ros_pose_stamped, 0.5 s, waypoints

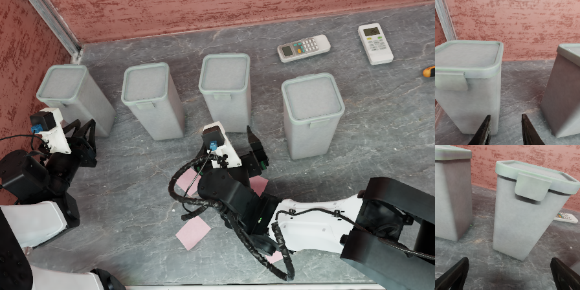R 333 107 101, 96 21 -21, 25 -95 19, 92. L 354 424 133, 98 -6 -17, -5 -100 2, 31. Camera 8 4 697, 46 18 -87, 8 -98 -16
right_pose: {position: {x: 0.3334, y: 0.1068, z: 0.1011}, orientation: {x: -0.761, y: -0.157, z: -0.630, w: 0.008}}
right_gripper: {position: 0.0923}
left_pose: {position: {x: 0.3536, y: 0.4241, z: 0.1330}, orientation: {x: 0.764, y: -0.013, z: 0.645, w: 0.027}}
left_gripper: {position: 0.0311}

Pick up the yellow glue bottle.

right_pose: {position: {x: 0.3100, y: 0.0246, z: 0.2211}, orientation: {x: -0.598, y: -0.406, z: -0.687, w: 0.074}}
right_gripper: {position: 0.0699}
left_pose: {position: {x: 0.2952, y: 0.2789, z: 0.1430}, orientation: {x: 0.867, y: -0.063, z: 0.478, w: 0.128}}
left_gripper: {position: 0.0267}
